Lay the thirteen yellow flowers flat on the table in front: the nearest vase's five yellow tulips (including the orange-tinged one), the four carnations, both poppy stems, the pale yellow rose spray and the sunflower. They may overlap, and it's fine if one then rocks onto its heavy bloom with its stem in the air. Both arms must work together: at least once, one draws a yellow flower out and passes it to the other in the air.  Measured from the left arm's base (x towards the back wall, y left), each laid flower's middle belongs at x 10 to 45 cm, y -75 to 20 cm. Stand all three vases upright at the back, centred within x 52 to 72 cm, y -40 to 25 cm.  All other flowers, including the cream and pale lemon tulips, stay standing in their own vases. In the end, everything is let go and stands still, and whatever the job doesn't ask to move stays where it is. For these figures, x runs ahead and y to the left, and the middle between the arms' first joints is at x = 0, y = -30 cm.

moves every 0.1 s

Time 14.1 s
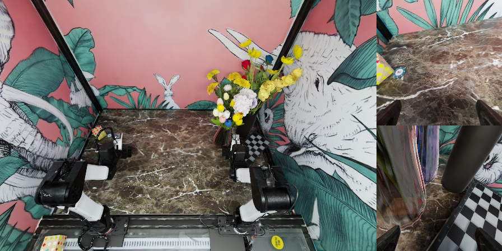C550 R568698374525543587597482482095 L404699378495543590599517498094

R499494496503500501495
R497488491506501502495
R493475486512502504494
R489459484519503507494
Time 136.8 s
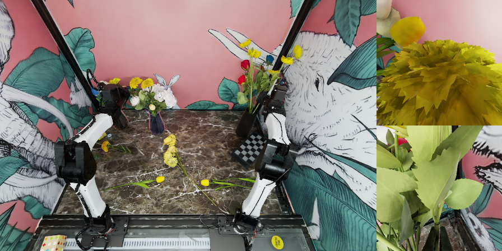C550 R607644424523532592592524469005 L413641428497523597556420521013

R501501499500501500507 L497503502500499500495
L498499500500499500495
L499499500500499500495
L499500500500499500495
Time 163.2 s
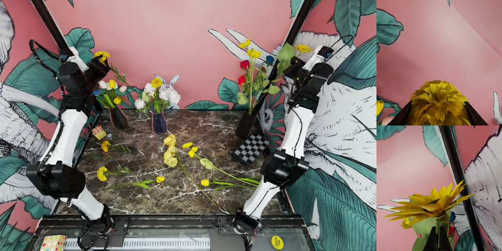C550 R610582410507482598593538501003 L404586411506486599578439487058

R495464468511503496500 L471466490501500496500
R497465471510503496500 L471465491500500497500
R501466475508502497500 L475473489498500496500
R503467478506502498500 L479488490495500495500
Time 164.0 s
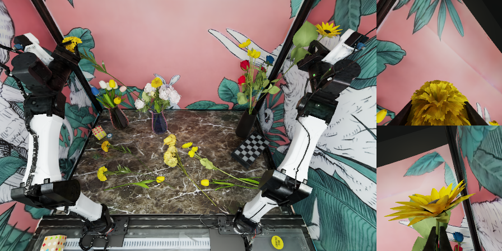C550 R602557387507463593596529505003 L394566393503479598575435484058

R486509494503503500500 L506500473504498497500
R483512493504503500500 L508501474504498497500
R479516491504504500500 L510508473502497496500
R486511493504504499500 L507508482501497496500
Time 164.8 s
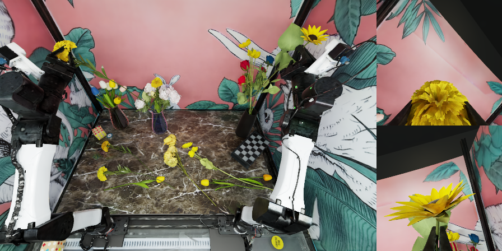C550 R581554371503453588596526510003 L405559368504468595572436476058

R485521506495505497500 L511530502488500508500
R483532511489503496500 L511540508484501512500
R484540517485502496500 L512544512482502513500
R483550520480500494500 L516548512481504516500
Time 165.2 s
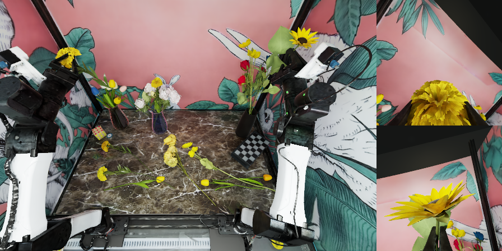C550 R572555367500454589597521511003 L408563364507475597577440479058

R484557522477499493500 L518551510480506518500
R488558525477499493500 L517547510482506516500
R486563526476497492500 L517550511482507517500
R485567526475496491500 L517553512481507518500
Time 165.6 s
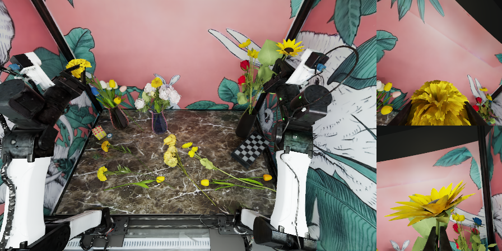C550 R567563366496468595598517510003 L412570362515488598584449481058

R485564525477496492500 L515551513482506516500
R484565524476495491500 L516553513482507517500
R484566522476495490500 L515555512482507518500
R486562521478495491500 L514551512483507517500
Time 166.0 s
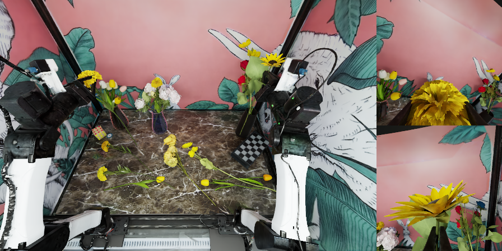C550 R562575367489485598599511513003 L416580362522502598589459481058

R486566520477495490500 L513553512483507517500
R486568519477494490500 L513555512482508518500
R487564518479494490500 L512552513483507516500
R487566517478493490500 L513556515482508517500
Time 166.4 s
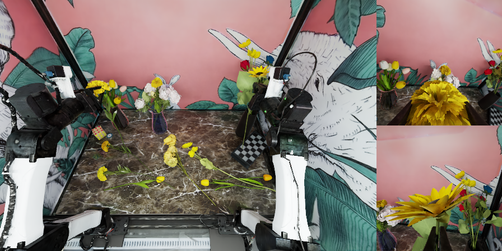C550 R558588369483502599598506517003 L419589362527516595593470479058

R486567516478493490500 L513559517482508518500
R487564516479493490500 L511556516483508517500
R486568516478493490500 L511558516483508517500
R487571517477493490500 L510560515482508517500
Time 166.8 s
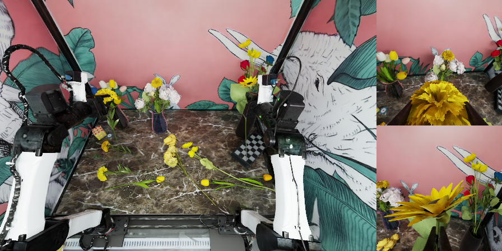C550 R554598368478518596598501522003 L422599363530530591595480475058

R488570518478493491500 L510557514483508516500
R489574518476493490500 L510559515483508517500
R489575517476493490500 L509561515483508518500
R489570515478493490500 L508558514483507517500
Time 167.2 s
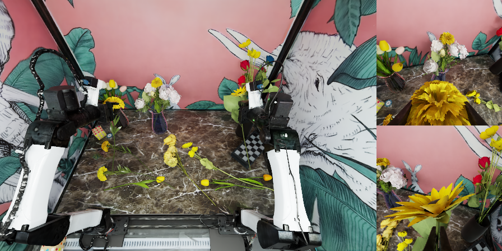C550 R550612369474535590596498528003 L426610365532544584594490469058

R489572513477493490500 L507560514483508518500
R490573512477493489500 L506561513483508519500
R491570511478493489500 L506557512484507518500
R491573510477493489500 L506559512483508518500
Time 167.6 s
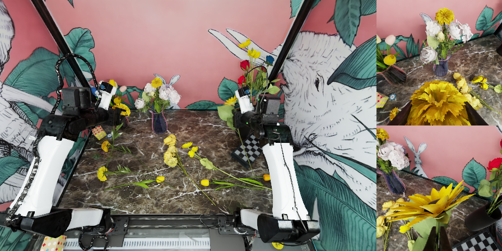C550 R547625370471550581594496535003 L429621368532557576593499462058

R491574509477492489500 L505561512483508518500
R491571508478493490500 L504559511484508517500
R491573507477492489500 L504560510484508518500
R491573505477492489500 L505561509484509519500
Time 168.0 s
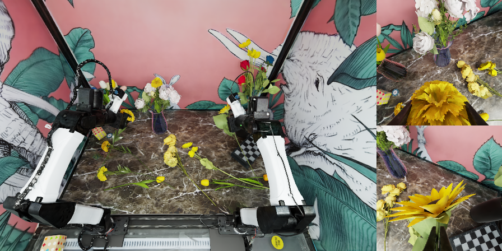C550 R544638371471565570591496542003 L430633370528568568589508456058

R491570504478492489500 L505558508484509518500
R492572502478492489500 L504561508484509518500
R492573501478492489500 L503562507483509519500
R492570500478492489500 L502560506484509518500
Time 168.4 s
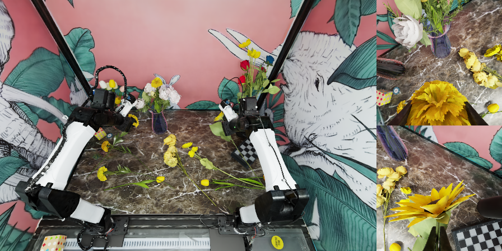C550 R541651372472577558588496548003 L433644373523578558584515447058

R492572499477491489500 L503561506484509518500
R492573497477491489500 L502561505484510519500
R493569496478491490500 L502559503484510518500
R493570495478491489500 L502561503483510519500
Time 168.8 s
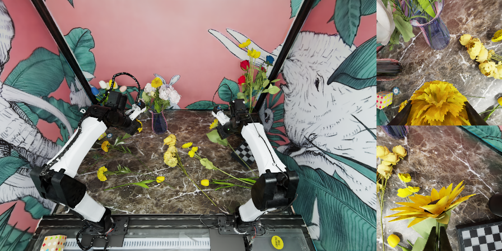C550 R539665373474587543584498554003 L435656376517585549576520438058

R494571493477490489500 L501562502483510519500
R494569492478490489500 L501559502484510518500
R496569492480491490500 L500557501485510518500
R497568492482492492500 L499555501486510518500
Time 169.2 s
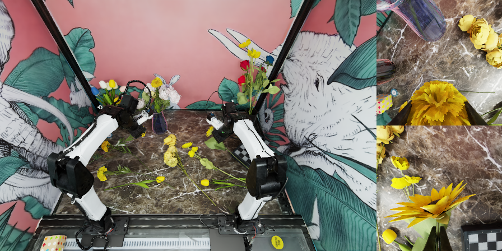C550 R537679373478594528580501560003 L436669378509592539568523430058

R497570491483493492500 L499555500486510518500
R498561491486494493500 L498546499487508515500
R499561491489495495500 L497549499488507514500
R500560492492495496500 L497552499489507513500
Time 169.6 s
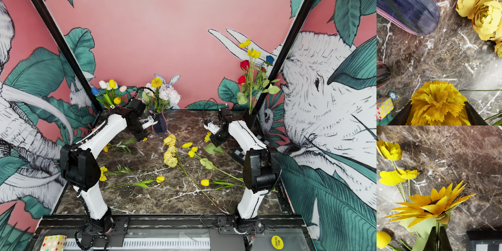C550 R536691372481596520579503562003 L437679379502595532560525424058

R500565492493496497500 L498559499489508513500
R500557493493496497500 L498553497489507511500
R500549493493497497500 L497554494490505509500
R500539494495497497500 L496550493492503507500
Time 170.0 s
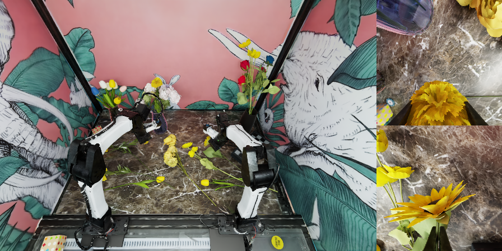C550 R536700373481596519578503562003 L438689381497596528555525420058

R500537492494497497500 L496549492493502506500
R501539489493497497500 L496547493493502506500
R501538488492497497500 L497544493494502506500
R501537487491497497500 L497538493494502505500
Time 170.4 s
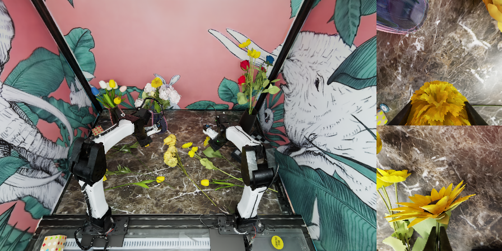C550 R536702374481596521578502562003 L437697381497596529555526420058

R501534486491497497500 L497536491493502505500
R501532486491497497500 L496534491493502505500
R501530486492497497500 L496535490492502505500
R501530486492497497500 L495536488491502506500
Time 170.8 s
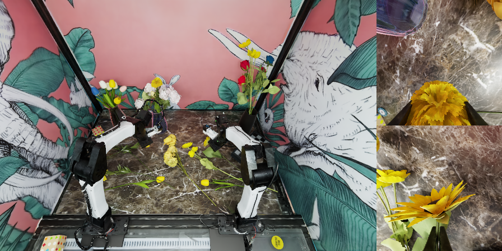C550 R536704374481596521578502562003 L438699382497595530555527420058

R501530486491497497500 L495536488491502506500
R501527487492497497500 L495536487491502506500
R500517490495498498500 L495532487492502506500
R500506494 L495529487492502506500
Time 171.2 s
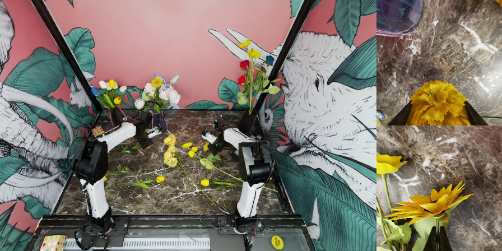C550 R537711370483598513577505564003 L438702382497595530554527420058

L495527487492502505500
R500497502 L495526486491502505500
R500497501 L494526486491502506500
R500497501 L494526485491501506500
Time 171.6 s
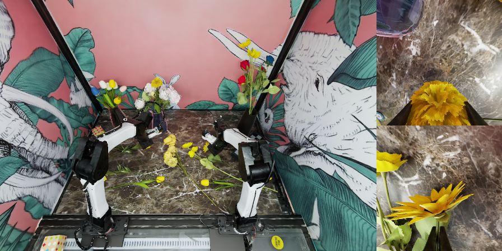C550 R537711370483598513577505564003 L438704382496596529554526420058

R500497501 L495524486492501505500
R500497501 L496515489494501504500
R500497501 L497505495497501502500
R500497501 L498499499
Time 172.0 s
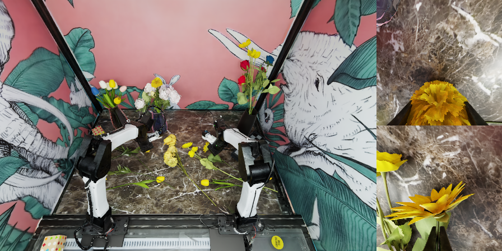C550 R537711370483598513577505564003 L437709379493597524552524418058

R500497501 L499498500
R500497501
R500497501 L500498501
R500497501 L501498501
R500497501 L501498502
R500498501 L500498502
R499497501 L501498502
R499497501 L501498501
R500498501 L501498501
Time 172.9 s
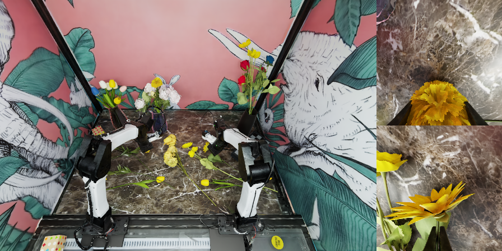C550 R537711370483598513577505564003 L437709378493597523551523417058

R500498501500500500526 L500498502
R500498501500500500526 L500498502
R500498500500500500517 L501498502
L501498501
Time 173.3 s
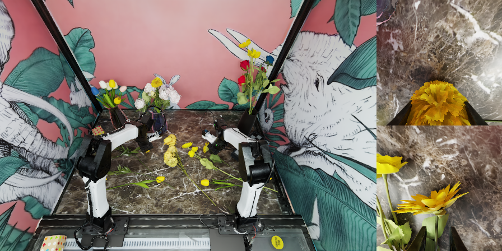C550 R536711371483598514577505564028 L437709379493597523551524418058

hold
hold
R500502499 L500500500500499500526
L500499500500500500526
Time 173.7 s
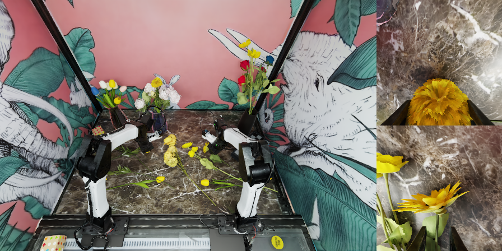C550 R536710370483598513577505564028 L437709379493597523551524418075

L500499500500500500516
hold
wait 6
R501493498 L501492498
R503486497 L501485496
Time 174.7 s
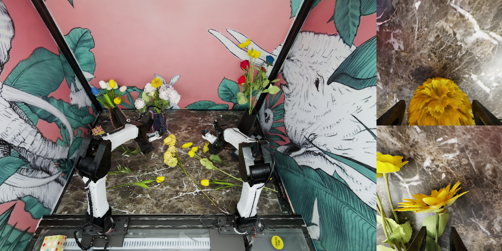C550 R537710370483598513577505564028 L437708378493597523551523417083

R506466495 L502467493501499499511
R509448494 L504450490502499497511
R512432495504501500500 L504435491507498491506
R517427493505502500500 L503428494510497485500
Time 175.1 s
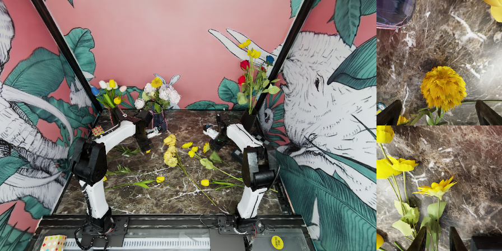C550 R538695370482597516577503564028 L438695377495596526552525418093

R522434496508506501500 L501431496511495480500
R526444501511509501500 L501436501511495478500
R528451509515511502500 L500440506511495477500
R529453517517513502500 L502441509512495476500
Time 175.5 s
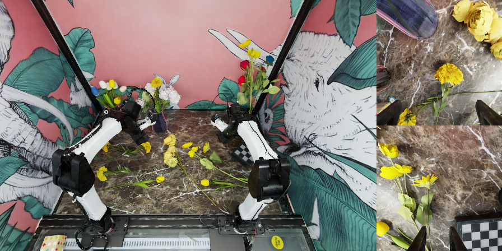C550 R545677371483594530582497558028 L436675378512592538560524424093

R530452526520514502500 L505440512513496475500
R530450533523515503500 L506438515513497475500
R532448538525515503500 L507436521514497474500
R533446540526515503500 L508436525515497474500
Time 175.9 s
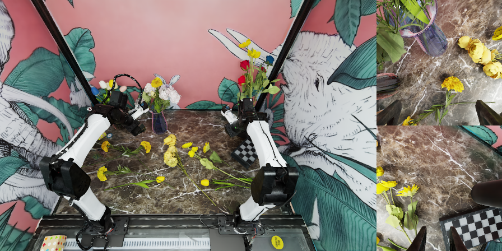C550 R554665378487587548589489544028 L436658384528582549569518430093

R534444542527515503500 L509438528515498474500
R535442543527515503500 L511440532516499474500
R535441543528515503500 L514444537516499474500
R536440544528515503500 L516451543514499473500
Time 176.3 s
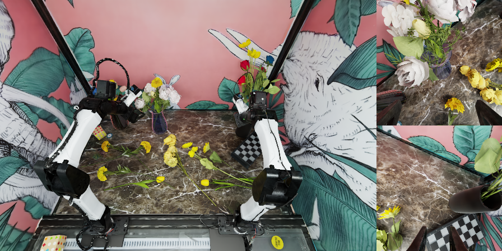C550 R564651389493573568594483528028 L437640392543566562575513435093

R536444545528515503500 L519460548513500473500
R537447546527515503500 L520463551513500473500
R535456548526515503500 L521468548513500475500
R533463546523514503500 L521470544513500477500
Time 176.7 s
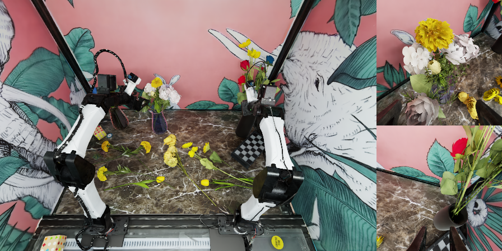C550 R573637399501556583597481511028 L442633406554549568578501437093

R528470540520512502500 L518473537512501481500
R525472537519511502500 L515476529511501485500
R522474533518510502500 L512480522510502489500
R520477530517509502500 L510483516508502491500
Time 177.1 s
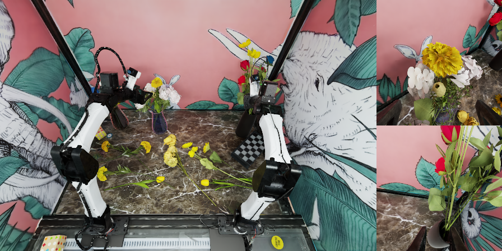C550 R578633408507546589598482501028 L445630413558538572579495439093

R519480527515508501500 L509486514507502493500
R517482524513507501500 L508488512507501494500
R515483520511506500500 L507491510506501495500
R514484518511505500500 L506493508505502496500
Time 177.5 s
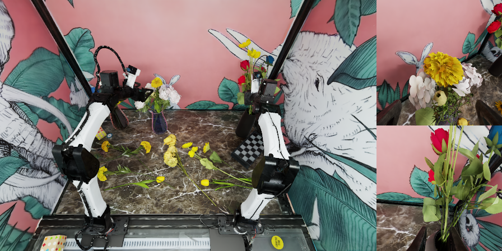C550 R580631412511540591598483496028 L446627415559534573579494439093

R514486517510505500500 L506496506504502497500
R513488517510505501500 L506498506503502498500
R514490518509505501500 L505499506503502498500
R513490517509505501500 L505499505503502498500
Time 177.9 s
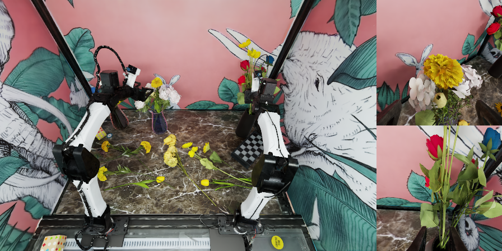C550 R581630415512536592598484493028 L446627416560532573578494438093

R512490514508504500500 L505499504503502498500
R511489511507504500500 L504498502
R510489509507503500500 L502500501
R509490509507503500500 L501503501
